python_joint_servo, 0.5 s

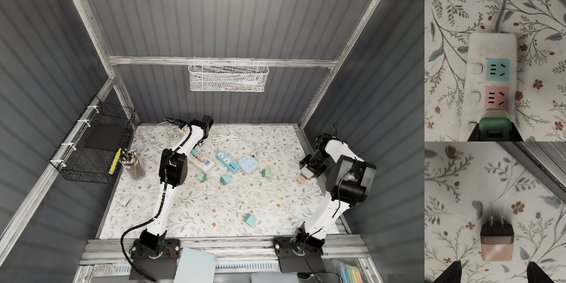R joints -24 112 84 -63 0 30, 333 -446 72, -2 1 -100, -79 -61 0, 62. L joints -22 143 134 -70 -33 -70, 518 192 97, 35 46 -82, 78 -63 -2, 25. Camera -112 80 887, 63 -2 -78, -2 -100 1
right.servo_j([-0.411, 1.957, 1.474, -1.096, 0.000, 0.515])
right.gripper.move(0.062)
left.servo_j([-0.390, 2.494, 2.333, -1.223, -0.578, -1.224])
left.gripper.move(0.025)

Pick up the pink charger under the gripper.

right.servo_j([-0.412, 1.954, 1.470, -1.090, -0.001, 0.517])
right.gripper.move(0.063)
left.servo_j([-0.392, 2.477, 2.306, -1.208, -0.578, -1.222])
left.gripper.move(0.000)
